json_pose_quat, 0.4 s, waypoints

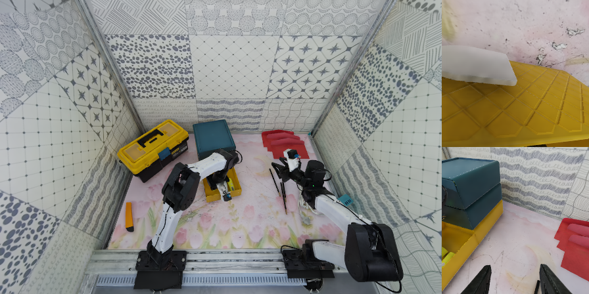R 370 -212 198, 81 52 -27, 54 -84 0, 46. L 319 89 46, -3 22 -98, -46 86 21, 24. Camera -110 63 901, 63 -1 -77, -1 -100 0
{"right": {"position": [0.370, -0.212, 0.198], "rotation": [0.173, -0.766, -0.225, -0.577], "gripper": 0.046}, "left": {"position": [0.319, 0.089, 0.046], "rotation": [0.011, -0.239, 0.965, 0.111], "gripper": 0.024}}

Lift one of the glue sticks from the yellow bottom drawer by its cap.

{"left": {"position": [0.316, 0.078, 0.120], "rotation": [0.017, -0.275, 0.961, 0.028], "gripper": 0.000}}
